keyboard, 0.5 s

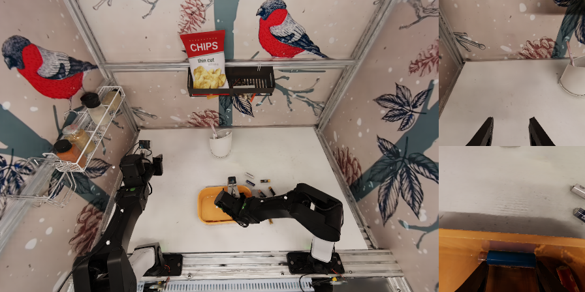R 45 833 379, -11 70 70, 99 2 14, 49. L -274 644 472, 5 39 92, 100 -1 -5, 37. Camera 858, -1 77 63, 100 1 0

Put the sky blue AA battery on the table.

R> d2 r69 s1 x8
